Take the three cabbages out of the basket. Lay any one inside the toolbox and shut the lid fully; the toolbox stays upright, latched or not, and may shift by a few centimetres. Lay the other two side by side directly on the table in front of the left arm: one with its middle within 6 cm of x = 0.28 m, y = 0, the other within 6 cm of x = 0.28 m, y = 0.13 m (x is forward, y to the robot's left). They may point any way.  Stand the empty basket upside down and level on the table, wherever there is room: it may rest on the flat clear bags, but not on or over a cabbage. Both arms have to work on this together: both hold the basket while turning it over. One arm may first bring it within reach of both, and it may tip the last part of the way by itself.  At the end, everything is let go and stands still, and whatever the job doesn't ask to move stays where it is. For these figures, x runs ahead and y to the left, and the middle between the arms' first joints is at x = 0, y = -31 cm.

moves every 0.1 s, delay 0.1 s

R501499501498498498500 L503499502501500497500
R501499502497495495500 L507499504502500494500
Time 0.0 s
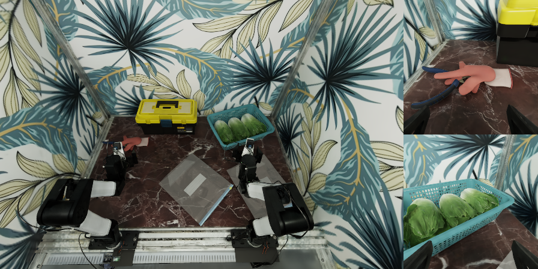C551 R557686381525515596597492476095 L393699378478532592597505522095

R502496504493489490494 L515497508503501488500
R502492507491484485494 L521496513505501482500
R500488510488477480492 L527493518507501475500
R497487512485472477495 L531491522509500471500
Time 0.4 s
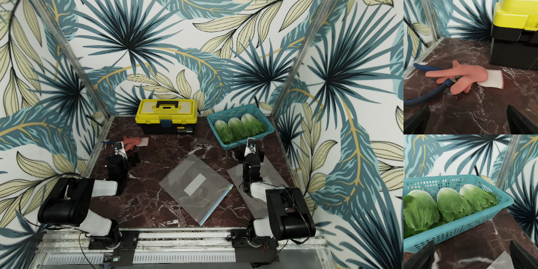C551 R562684383517521596597477488087 L399699381484533593597488521095

R494491511482469474492 L534489523510501468500
R492496509480468473494 L535487524511500466500
R490501507479467473492 L534485524511500466500
R491503505478466473494 L534483524512500465500
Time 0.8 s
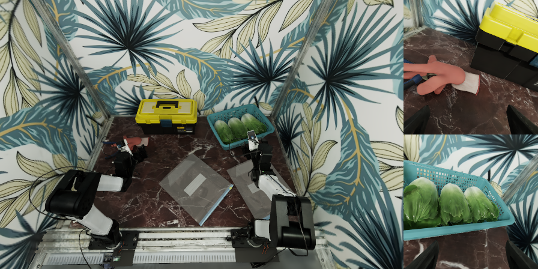C551 R563680387502533594589457513079 L409699386492530595591462519095

R493505503478466474492 L534483524512500465500
R494509502477467474495 L534483523512500465500
R494515500476467474492 L534482523512500465500
R495517498476467474494 L534481523512500465500
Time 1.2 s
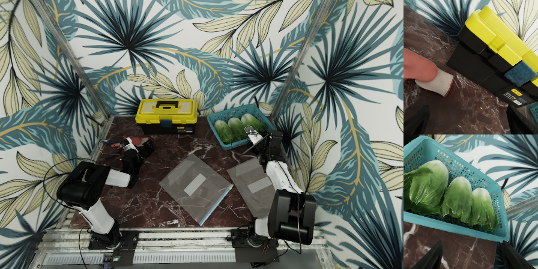C551 R565677391488551585567441545069 L420698392501523597574434514095

R497517496477468475491 L533481523512500465500
R498517494477468475494 L532481523512500465500
R499516493477468475491 L531482523512500465500
R500516493477469475494 L530482522512499465500
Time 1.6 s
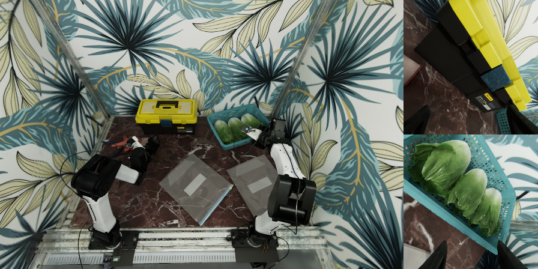C551 R566678395482570569534438571058 L432695399509513599550413506095

R501516492477471476491 L528482521512499466500
R503516490477472476494 L526483519511499467500
R503515488479476479495 L521484516510498471500
R500514487480478481500 L517486514508498475500
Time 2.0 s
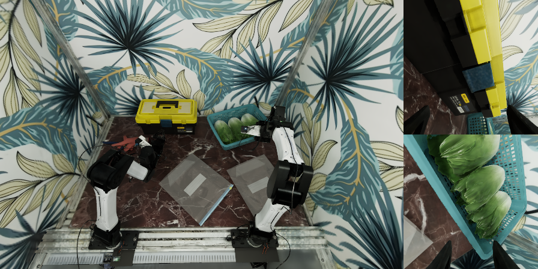C551 R569680398485585551498448585049 L443692405512500599519402497095

R499512486483482485500 L512488511507498480500
R499510487485485488500 L509490510506498483500
R499509487488489491500 L505493507504498487500
R499508489490492493500 L504495506503499490500
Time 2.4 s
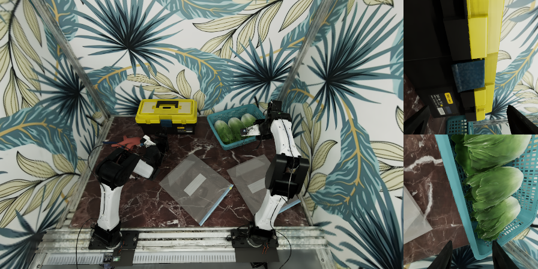C551 R570681397490590541481457589048 L446690408510493599504400493095

R497507490492494496500 L501496504502499494500
R497505492493496498500 L500498504502499496500
R496505493494497499500 L500499503
R496504494495497500500 L500500503
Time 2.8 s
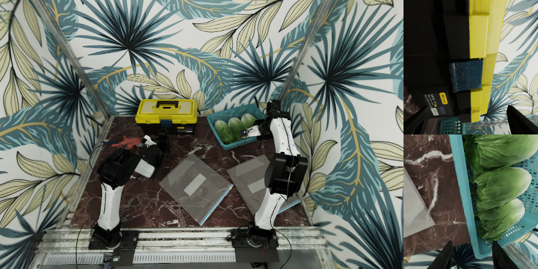C551 R570681396492592539478460589048 L446690408510492599501400492095

R496504494496498500500 L500499503
R496504495496498500500 L501499503
R497503497 L501499502
R499502498
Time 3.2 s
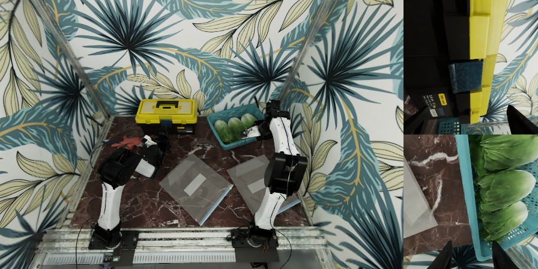C551 R569682395491593536476463590048 L446689409509491599500400491095

hold
hold
hold
hold
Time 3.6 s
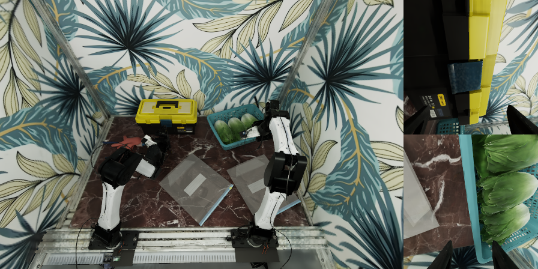C551 R569683395491593535476464590048 L446689409509491599499400491095

R498505502501498500500 L499501507501500500500
R496511504501495500500 L497502515502500500500
R493520507501492500495 L497502522503500500500
R490528508500490501495 L496502526
R489532510499492502500 L495501526
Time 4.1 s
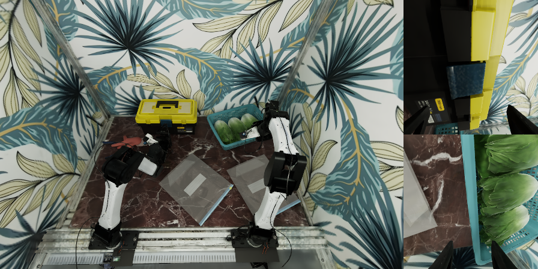C551 R568687396490594534470465589044 L446689416507487599498401487095

R490530510500494502500 L497501525
R491527510501496502500 L500504522498502502500
R491525510501497502500 L501507520497502502500
R491524510501498502500 L500506514496502503500
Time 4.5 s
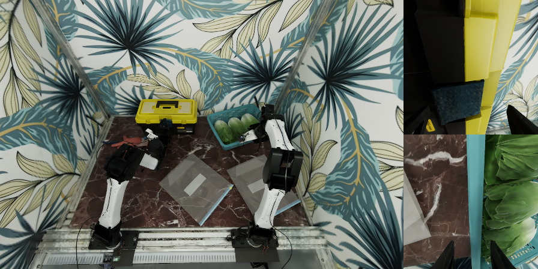C551 R567694398489594533467465588044 L446687422507484598497401484095

R492526510501498503500 L499504508496502503500
R492527509 L499499504496502502500
R493526509 L499491503497502502500
R493521507500499503486 L499484502
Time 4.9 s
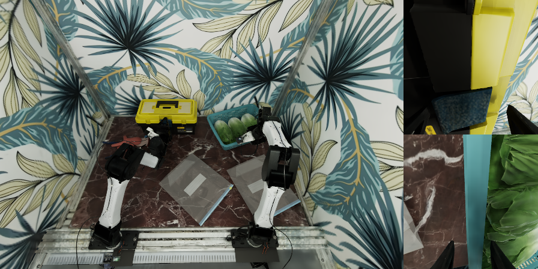C551 R566700401489594533466465587044 L446689423508488599499401488095

R492515505501499503486 L499475501
R493510502500499502477 L498470498
R493507500500499503484 L498470494
R494506499500500503478 L498476491
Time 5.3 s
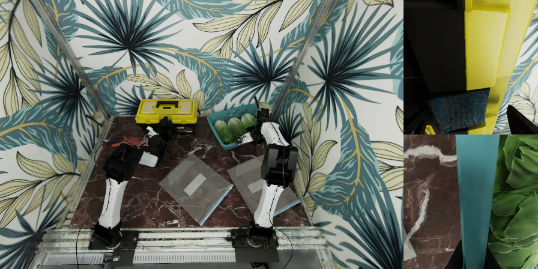C551 R566703403489593534466464587015 L446685424508488599499401488095

R495506498500500503485 L498484488
R495507498499500503489 L498489490
R495507497499500503489 L499485492
R495507497499500503489 L499482493
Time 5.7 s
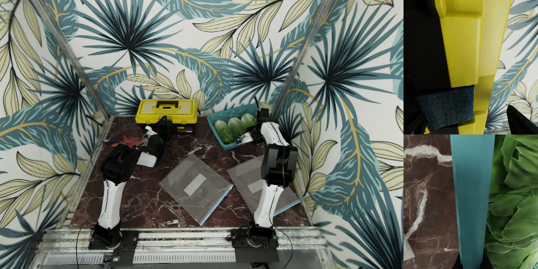C551 R566703403489593535466463586013 L446684422508489599499401489095

R495507497 L499481493
R495506497 L499478493
R495506497 L498475495
R495506497 L498474495
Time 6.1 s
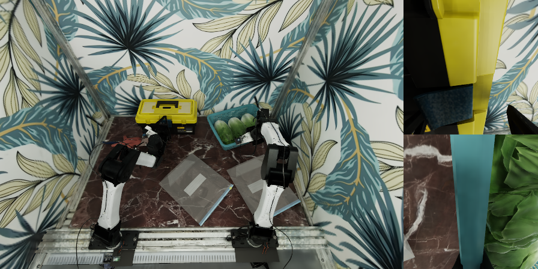C551 R566703403489593535466463586013 L446684421508491599500400491095

R495506497 L498475495503501499500
R495506497 L498474495504501499500
R495506497 L498475495505501499500
R495506497 L499475495505501499500
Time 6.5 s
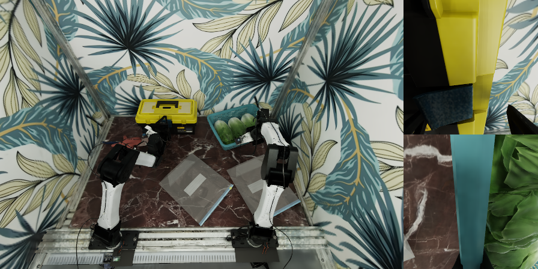C551 R566703403489593535466463586013 L446684421508492599501400492095

R495506497 L499474495505501499500
R495506497 L499475496505501499500
R495506497 L499477497505500498500
R495506497 L500479498506500498500
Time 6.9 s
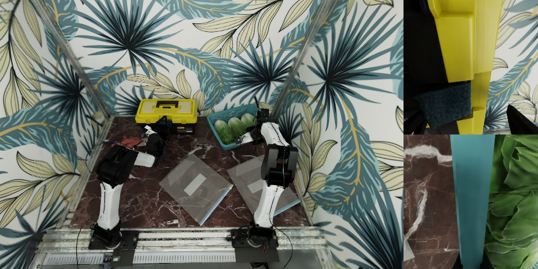C551 R566703403489593535466463586013 L446681420509492599501400492095

R495506497 L500486499505500499500
R495506497 L500494500
R495506497498500502490
R495506497
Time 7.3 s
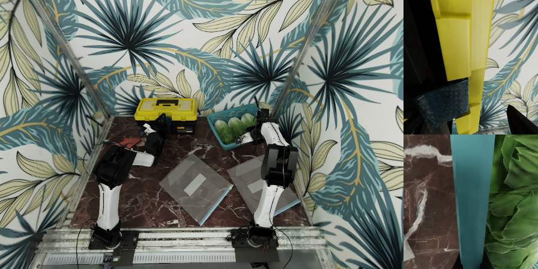C551 R566703403489593535466463586013 L446677420509488599499401488095

R495506497 L501503501
R495506497 L501504501
R495506497498500502490 L501504501
R495506497 L501504501
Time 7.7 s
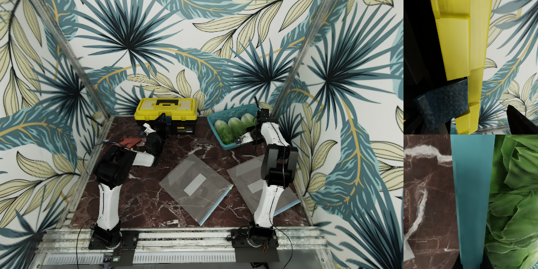C551 R566703403489593535466463586013 L446677420509487599499401487095

R495506497498500502490 L500504501
R495506497 L500504501
R495506497498500502490 L500504501
R495506497 L501504501
R495499496499500503490 L500499502
R496492495 L500493504
R496477494501500503490 L500484507499500500484
R497463493504500504490 L501476510499500500484
R498449490505500505490 L500470513499500500477
R498435489507500505490 L499465515500500499485
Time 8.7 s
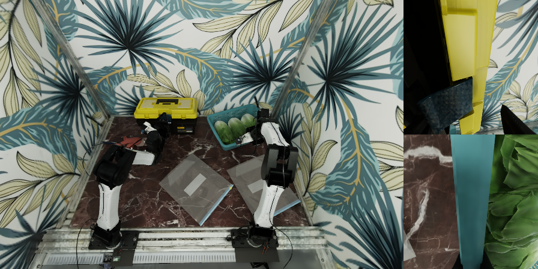C551 R565702401488593534465464587013 L447675422509488599500401488073

R492432480509500505490 L498462516500500499477
R488432473511500505490 L497463516500501499485
R483436465514500504490 L497468517498501500478
R479441461516500504490 L497472517498501500485
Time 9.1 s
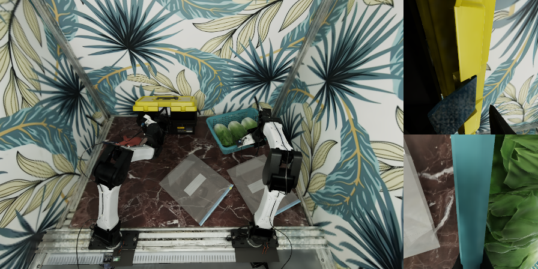C551 R563694386487595527467470589013 L447664429509485599500401485041

R477446460517500503490 L496476519497500500477
R473451462517500503490 L496480520496500500485
R466456468517501502490 L495484521496500500479
R463460473517504502490 L495491522496500500486
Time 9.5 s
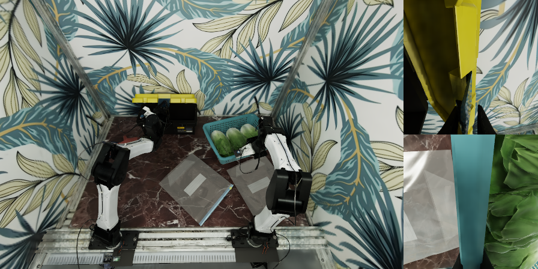C551 R556689369485595528467469589013 L447654433509483598499401483017

R457465479516508501490 L494499523493500500484
R454469483516513501490 L494499523493500500485
R453471487516516501490 L493497524491500500485
R454472489516519501490 L493494524490500500485
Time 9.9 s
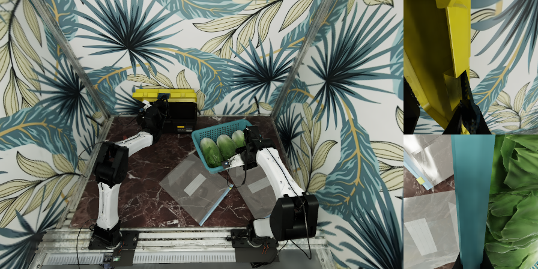C551 R539688354487595528467469589013 L447652440509488599500401488015

R457471491517521502490 L493492525490500500490
R457471492517523502490 L493490525490500500490
R459471493517524503490 L493490525490499500490
R459472495517524504490 L493491526491500500490
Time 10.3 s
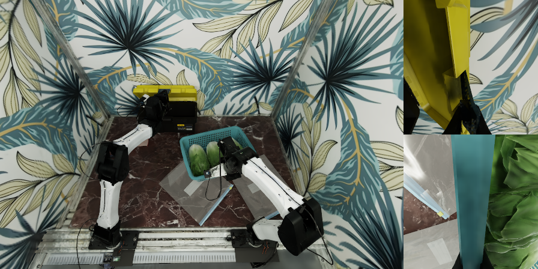C551 R522688342494596529473471592013 L447648446509499600500400499015

R459472497517525504490 L492495523493500499490
R457473499517525504490 L492500519495500500490
R454471501517525505490 L492503512497500500490
R453469501518524506490 L492505509
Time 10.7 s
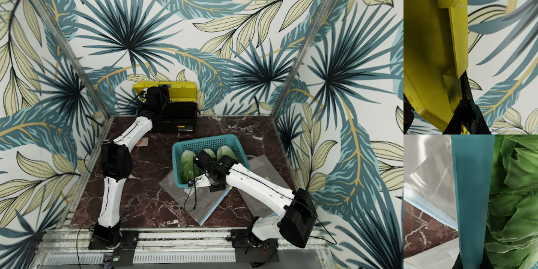C551 R508690331501596528483472595013 L447645451509506599500400506015

R461468506519522507490 L492505507
R470470510518520506490 L492505507
R485471517518516506490 L492505507
R495471523518513505490 L492505507
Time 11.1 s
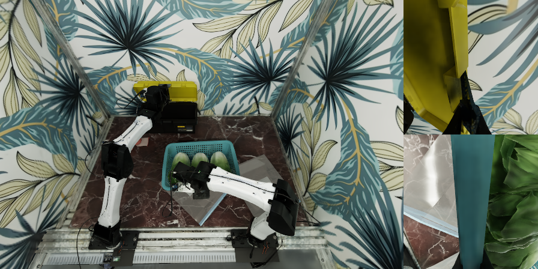C551 R497689325504596529496471596013 L447645451509506599500400506015

R500471526518509504490 L492506506
R500470526518507503490 L493506505
R498470526517505504490 L493506505
R498470526517504504490 L493506505
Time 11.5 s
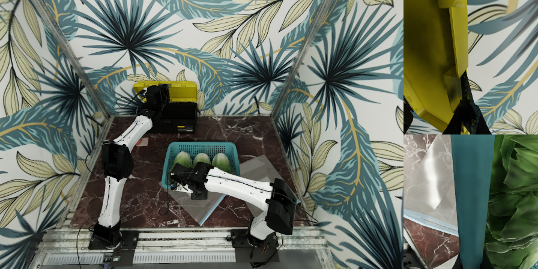C551 R497689326505595530500470595013 L447645452509506599500400506015

R498473525517503503490 L493505505
R501479521515503501490 L493505505
R504484516512503500490 L493505504
R504488512509502500490 L494505503
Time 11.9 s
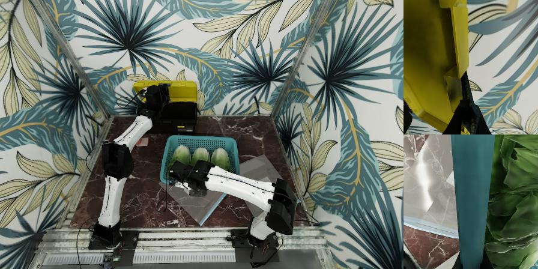C551 R496684330503592539503461592013 L446647453512504599500400504012

R503492509507501500490 L495502499498497499488
R502495506504500500490 L497498497499496500489
R500498504 L497498497499497500489
R500501502 L497498497499497500489
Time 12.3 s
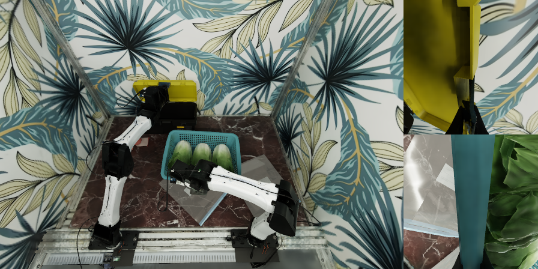C551 R496682331503590543504457590013 L446647454513504599500400504011

L497498497499497500490
L497499497499497500490
L497498497499497500490
L497499497499497500490
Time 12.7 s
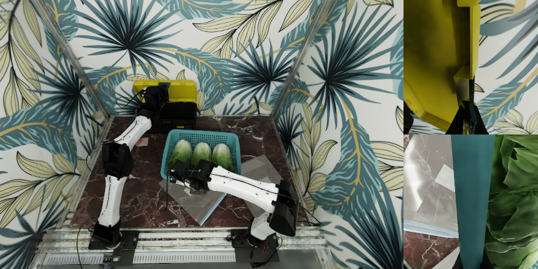C551 R496682332503590543504456590013 L446647454513504599500400504011

L497499497498497500490
L497499498499497500490
L498499499
L498499499
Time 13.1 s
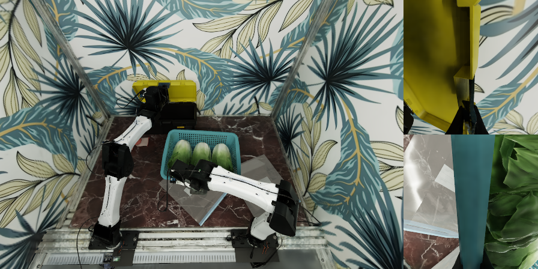C551 R496682332503590543504456590013 L446647453510505599500400505011

L498499499
L498499500
hold
hold
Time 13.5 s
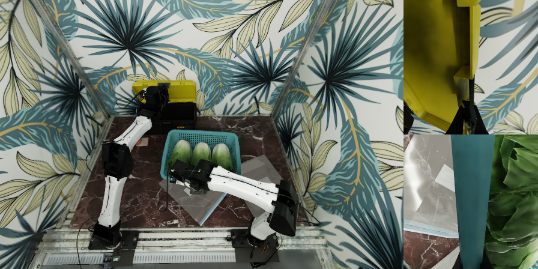C551 R496682332503590543504456590013 L446647453510505599500400505011

hold
R500506499 L499499500500500500514
R500510499
R501521499497500499490 L499498499500501500531
R501529499496500499490 L508498497500505500520
R500533498495500500490 L516500495499508500540
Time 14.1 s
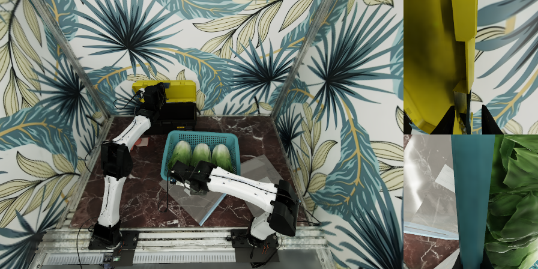C551 R497687332504590543503457590013 L440645453502504600499400504049

R498535498494500501490 L520502494499509500533
R495533497494500502490 L521505492498509500526
R494532497494499502490 L520507489498509500510
R493530497495499501490 L520505486498509500508
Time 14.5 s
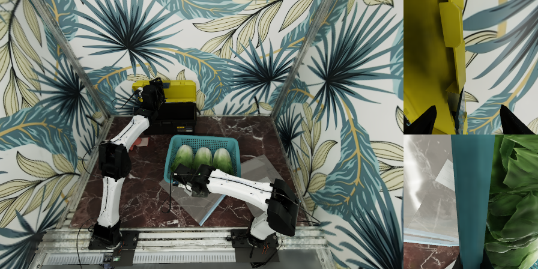C551 R498694332504591541504459591013 L439644451501505600499400505082

R494528496495499501490 L521502483499509500500
R495521496495499501514 L521498482501509499506
R496516496496499501506 L522498482501510499500
R497511495495500500529 L523499481500510500506
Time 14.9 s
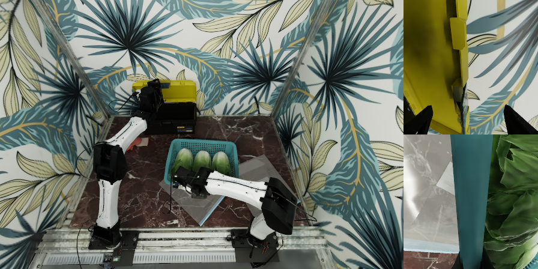C551 R496698334502590543505457590022 L437643446500506600500400506089

R501512490493499499521 L525502481499511501500
R503505483491499498513 L532508473496514506500
R503497476490499497500 L540512467493518510500
R503484469489499497500 L548517460489521516500
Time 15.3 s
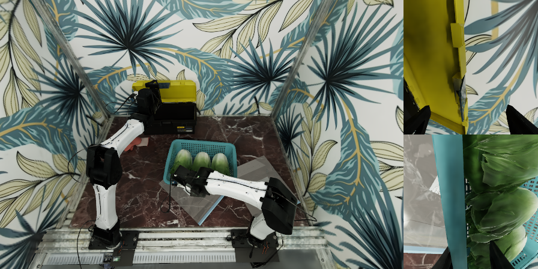C551 R495696335502589546506454589042 L438642439502508600502400508093

R503473464489499498500 L552521456487524519500
R514471467487503501500 L554527453484526522500
R528474473485507503500 L554534452482526523500
R551485485480514508500 L554540452480526524500
